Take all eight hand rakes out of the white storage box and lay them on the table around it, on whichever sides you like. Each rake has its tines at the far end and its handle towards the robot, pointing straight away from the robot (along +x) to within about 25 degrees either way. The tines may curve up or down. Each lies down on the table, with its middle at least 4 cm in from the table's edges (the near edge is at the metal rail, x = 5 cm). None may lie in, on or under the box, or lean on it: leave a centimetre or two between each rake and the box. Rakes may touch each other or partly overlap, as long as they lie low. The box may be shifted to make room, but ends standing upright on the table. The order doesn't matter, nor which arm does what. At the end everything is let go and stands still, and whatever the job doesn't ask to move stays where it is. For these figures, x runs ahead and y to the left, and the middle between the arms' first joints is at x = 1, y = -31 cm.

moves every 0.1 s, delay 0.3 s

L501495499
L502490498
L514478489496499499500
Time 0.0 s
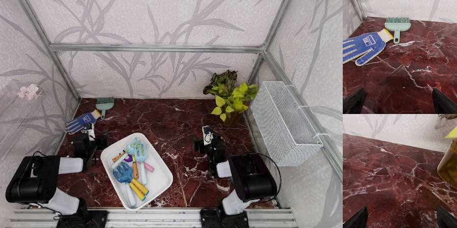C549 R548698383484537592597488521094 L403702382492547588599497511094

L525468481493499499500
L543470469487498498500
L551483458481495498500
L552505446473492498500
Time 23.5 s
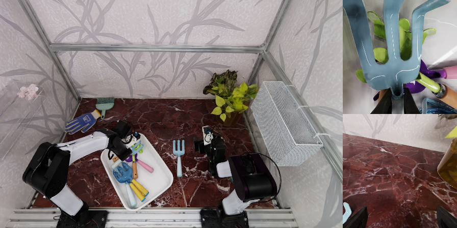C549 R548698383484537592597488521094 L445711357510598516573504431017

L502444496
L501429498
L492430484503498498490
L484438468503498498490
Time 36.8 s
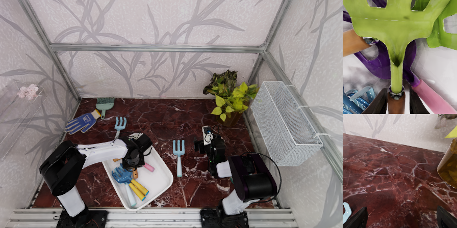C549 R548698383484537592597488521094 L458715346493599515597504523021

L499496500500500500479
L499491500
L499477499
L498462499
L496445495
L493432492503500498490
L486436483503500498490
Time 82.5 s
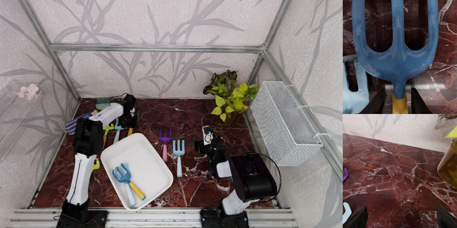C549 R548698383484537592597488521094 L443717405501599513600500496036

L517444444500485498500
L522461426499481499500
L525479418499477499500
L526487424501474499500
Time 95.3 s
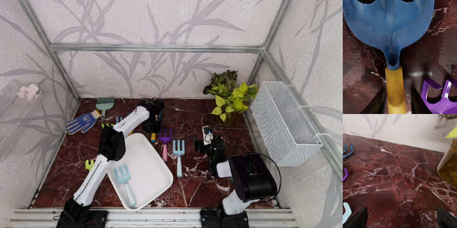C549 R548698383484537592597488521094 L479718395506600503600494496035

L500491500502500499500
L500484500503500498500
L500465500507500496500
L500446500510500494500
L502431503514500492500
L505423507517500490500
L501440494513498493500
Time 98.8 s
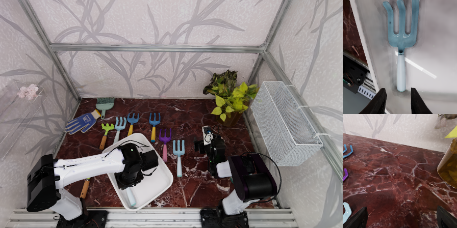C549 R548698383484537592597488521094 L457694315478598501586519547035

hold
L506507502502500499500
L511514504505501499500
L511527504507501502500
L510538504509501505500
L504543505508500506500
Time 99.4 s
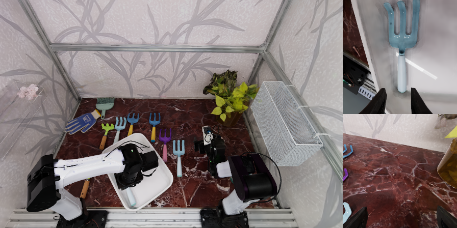C549 R548698383484537592597488521094 L457695315477597502587519546035

L501543506507500505500
L498535508505499502500
L497529508503499501500
L497523507502499501500
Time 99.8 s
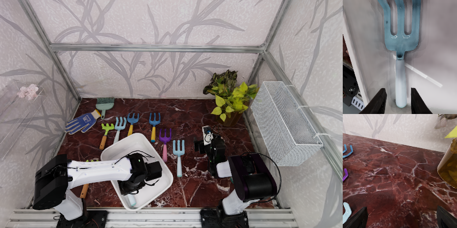C549 R548698383484537592597488521094 L456706314469595508586524545035

L497519505
L499514505500500501500
L500510505
L502507505
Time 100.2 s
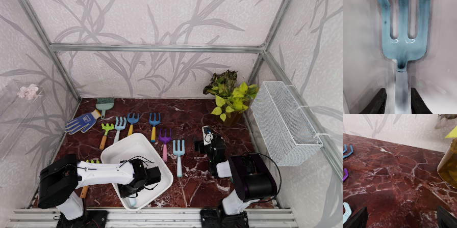C549 R548698383484537592597488521094 L453713314467594511585525546035

L502506505
L501506504
L501506504
L501505503
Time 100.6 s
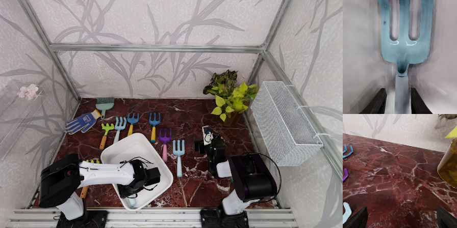C549 R548698383484537592597488521094 L453714314467594511585525546035

L501503502
hold
hold
hold
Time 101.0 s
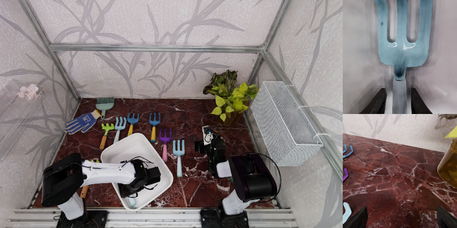C549 R548698383484537592597488521094 L453715315466594510585526546035

hold
L500500500500499500465
L500500500500499500465
L500500500500499500481
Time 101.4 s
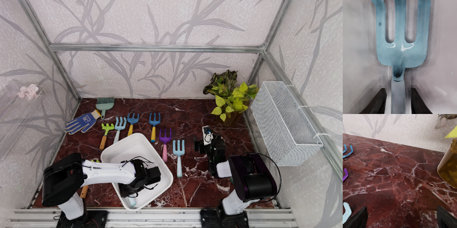C549 R548698383484537592597488521094 L453715315467594510585525546035

L501500500500500500481
L501495499500500500481
L501491499
L500477499
L500462498
L494447495
L487437490
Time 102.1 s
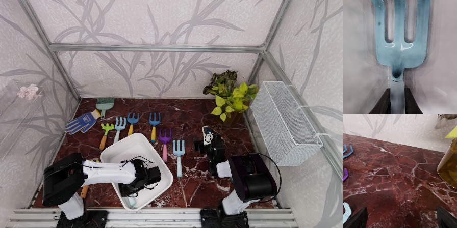C549 R548698383484537592597488521094 L453715316466593510585526546019

L475442482
L467451477498499503490
L471469480498499504490
L481482486498499503490
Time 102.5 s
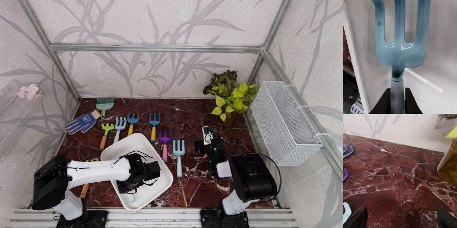C549 R548698383484537592597488521094 L453699316470595512586521546019

L490491490498500503490
L495494493
L496495494
L497495494
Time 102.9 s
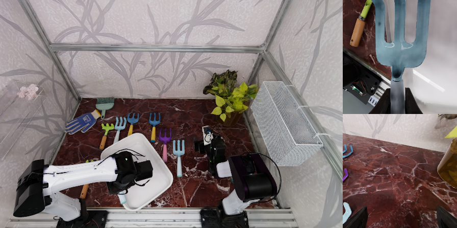C549 R548698383484537592597488521094 L447693312467594512585524547019

L498496495
L499496496
L500497498
L501498500
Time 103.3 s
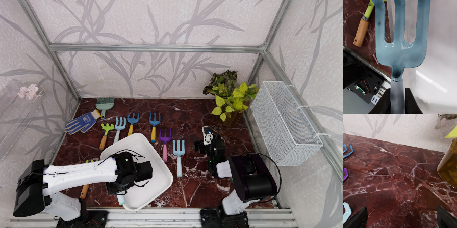C549 R548698383484537592597488521094 L446692311465593511585526546019

hold
L502499501
hold
hold
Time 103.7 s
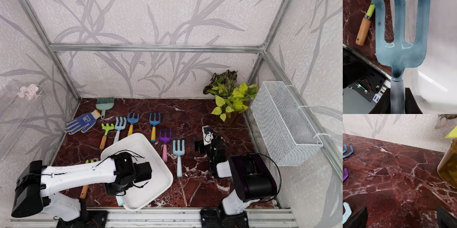C549 R548698383484537592597488521094 L446692310466593510585526546019

hold
hold
L501499508500501499490
L503497517501502498490
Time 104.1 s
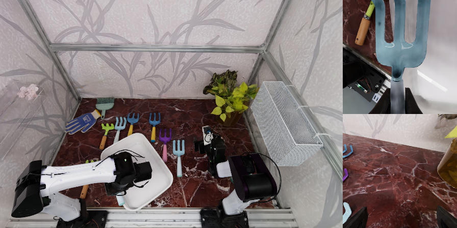C549 R548698383484537592597488521094 L446691311466594510585525546019

L506496541502506496490
L509496563503509494490
L513499583506514493490
L517502593507518493490
L520504598508521493490
L521503601509522492490
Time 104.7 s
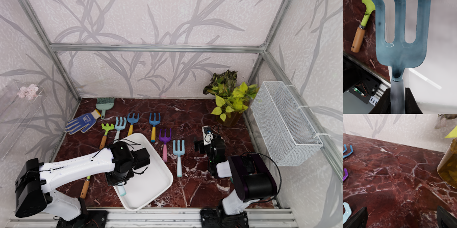C549 R548698383484537592597488521094 L447689325473596511587520546019

L521503602510522492490
L521502602511522492490
L522502602511522492490
L523502602511521491490
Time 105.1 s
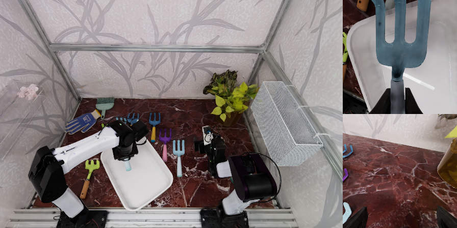C549 R548698383484537592597488521094 L450689353482597518593511534019

L523502602511520491490
L522502601511520491490
L521507593510518492490
L519512584509517493490
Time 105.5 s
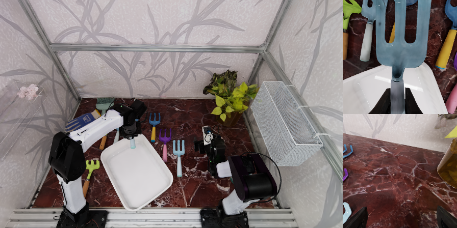C549 R548698383484537592597488521094 L455689382493596527598502520019

L515532561504513496490
L510549542500510499490
L506560523496507501490
L505560517496505501490
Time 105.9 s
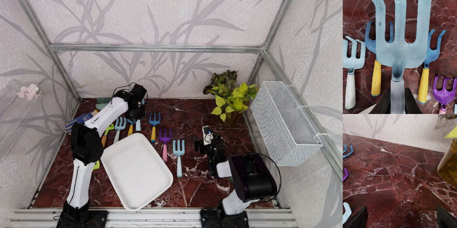C549 R548698383484537592597488521094 L460691408504594534600494506019

L504546517499503500490
L504534518502502499490
L503522519504501498490
L503515519505501498490
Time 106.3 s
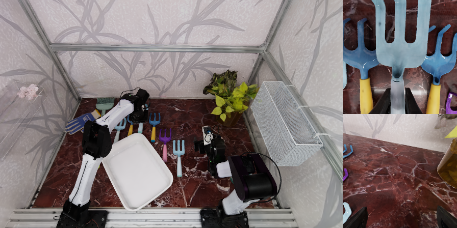C549 R548698383484537592597488521094 L460709409502597523600498501019

L503512518505501498490
L502510517505501497490
L502509517505500497490
L502509517505500497490
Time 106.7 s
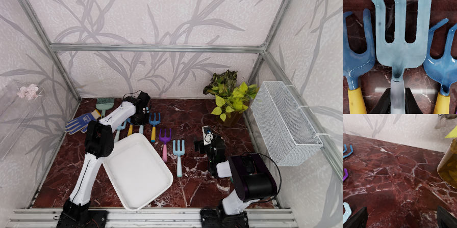C549 R548698383484537592597488521094 L460712409501598522600499501019

L502509516504500498490
L502508514504500498490
L502505511503501499490
L502501506
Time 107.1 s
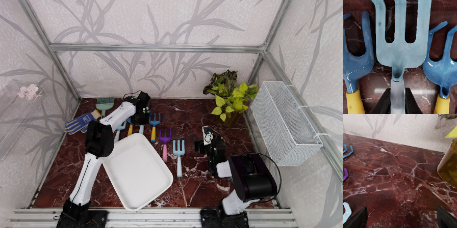C549 R548698383484537592597488521094 L460713411502597523600497501019

L501501502
L501500501
hold
hold
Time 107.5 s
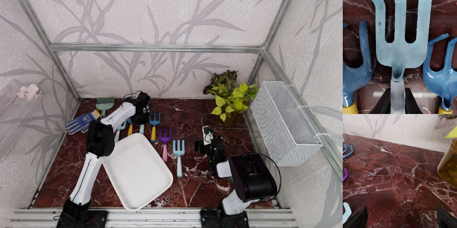C549 R548698383484537592597488521094 L461715414503597526600496500019

L500500499500500500517
L500500499500499500517
L500500499500499500515
hold
hold
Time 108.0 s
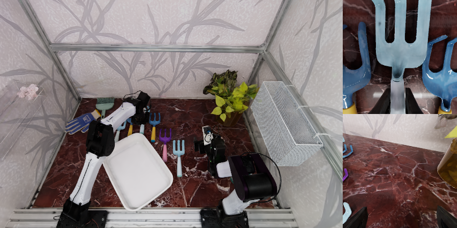C549 R548698383484537592597488521094 L461715414504596526600496500034

hold
hold
hold
L499493498
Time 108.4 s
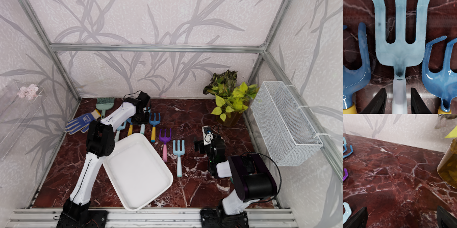C549 R548698383484537592597488521094 L461715414504596526600496500035

L499486498
L498466494
L497445490
L492434478
L486431464
L484442459
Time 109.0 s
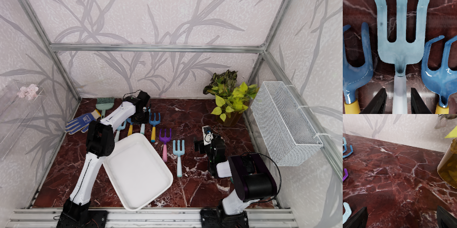C549 R548698383484537592597488521094 L461710414504596526600496500035

L487452466
L492472480
L495488488
L497496492
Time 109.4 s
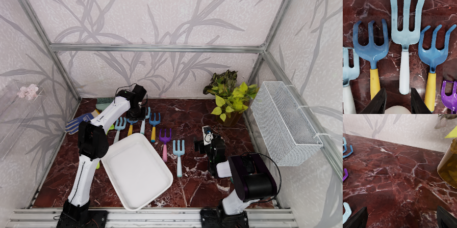C549 R548698383484537592597488521094 L457693405504596527600496501035

L498495493
L498494494
L498493495
L498492495
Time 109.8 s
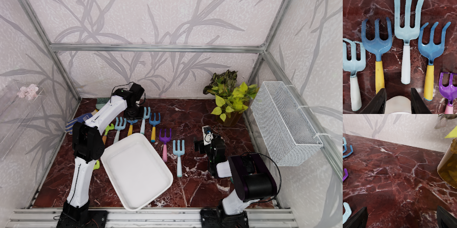C549 R548698383484537592597488521094 L457692404504596526600496501035

L499492496
L499492498
L499494499
L500497500
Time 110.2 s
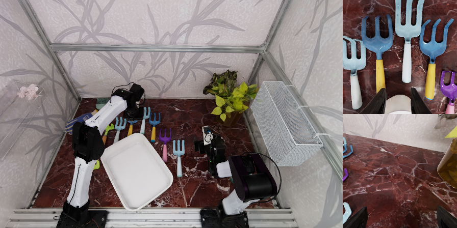C549 R548698383484537592597488521094 L456692402503597525600496501035

hold
hold
hold
hold
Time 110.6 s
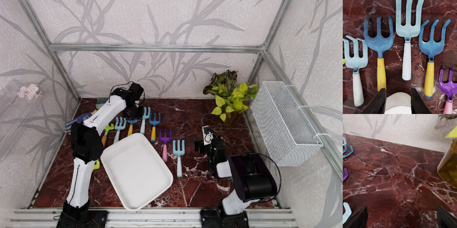C549 R548698383484537592597488521094 L456690402504596526600496501035

hold
hold
hold
hold
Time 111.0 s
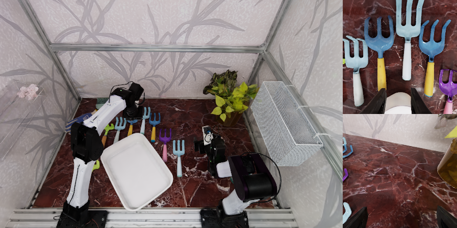C549 R548698383484537592597488521094 L456690402503596526600496501035

hold
hold
hold
hold
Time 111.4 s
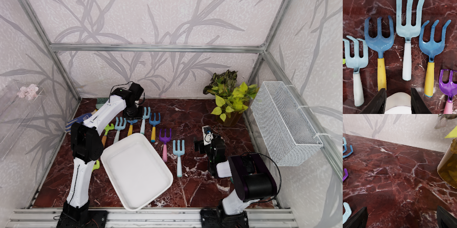C549 R548698383484537592597488521094 L456690402503596526600496501035

hold
hold
hold
hold
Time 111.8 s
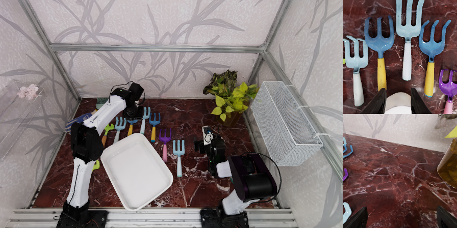C549 R548698383484537592597488521094 L456690402503596526600496501035

done
